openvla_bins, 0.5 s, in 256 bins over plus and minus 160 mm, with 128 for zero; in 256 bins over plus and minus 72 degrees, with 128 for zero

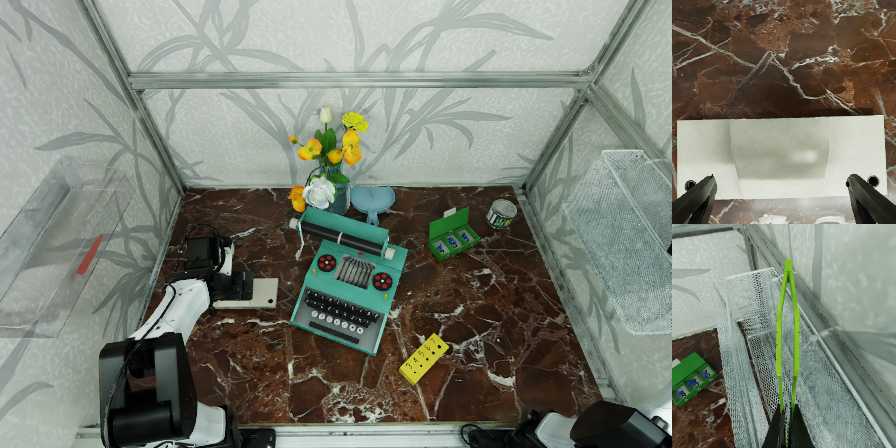R 593 8 593, 32 -33 89, 93 29 -23, 7. L -266 156 896, 1 17 99, 100 0 -1, 95. Camera 873, 0 -61 -79

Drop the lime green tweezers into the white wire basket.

128 128 128 128 128 128 0 128 128 128 128 128 128 255
